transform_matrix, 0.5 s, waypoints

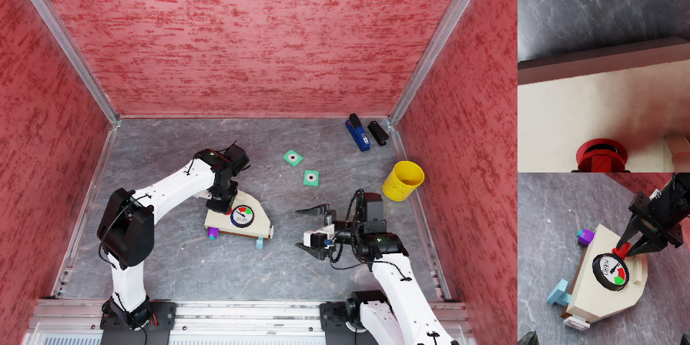R 194 -141 187, 23 91 -35, 83 1 55, 80. L 303 74 87, 1 -1 -100, 95 -31 1, 25. Camera -83 -38 924, 52 1 -85, 1 -100 -1
right matrix: -0.504 0.833 0.229 0.194 0.420 0.005 0.907 -0.141 0.754 0.554 -0.353 0.187; gripper: 0.080
left matrix: 0.311 0.950 0.007 0.303 0.950 -0.311 -0.010 0.074 -0.008 0.010 -1.000 0.087; gripper: 0.025

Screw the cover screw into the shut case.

right matrix: -0.505 0.832 0.228 0.194 0.420 0.006 0.908 -0.141 0.754 0.554 -0.352 0.187
left matrix: 0.318 0.948 0.003 0.303 0.948 -0.318 -0.017 0.075 -0.015 0.008 -1.000 0.087; gripper: 0.000
